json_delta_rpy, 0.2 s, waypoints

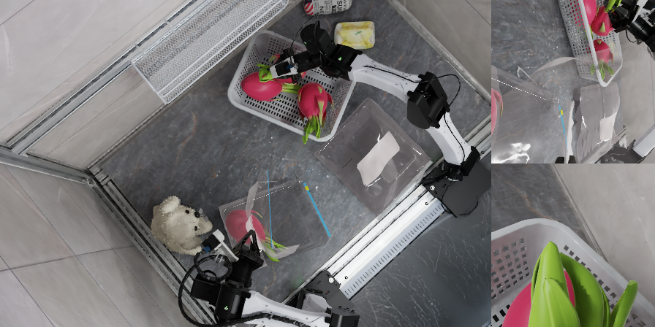R 597 -39 139, 45 79 -43, 89 -35 30, 16. L 270 313 240, 45 -73 -51, -5 -59 81, 2. Camera 305 304 1351, 11 -9 -99, -65 -76 0

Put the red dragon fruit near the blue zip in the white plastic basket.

{"right": {"position": {"x": 8.9, "y": -0.1, "z": -4.5}, "rotation": {"roll": 2.7, "pitch": 0.9, "yaw": -1.6}, "grip": 0.10}, "left": {"position": {"x": 0.0, "y": 0.0, "z": 0.1}, "grip": 0.00}}
